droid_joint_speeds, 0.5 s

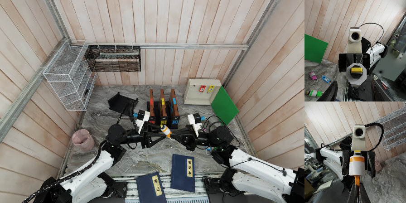R joints 43 56 26 42 -42 33, 156 -15 319, 10 98 15, 90 -3 -43, 5. L joints -34 58 27 46 53 -40, 164 30 326, 2 -99 16, -89 5 46, 52. Camera -106 90 878, 62 -3 -78, -4 -100 1

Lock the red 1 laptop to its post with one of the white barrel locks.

[0.00, 0.00, 0.00, -0.01, -0.01, -0.01, 1.00, -0.04, 0.04, 0.03, -0.01, -0.04, 0.03, 0.44]
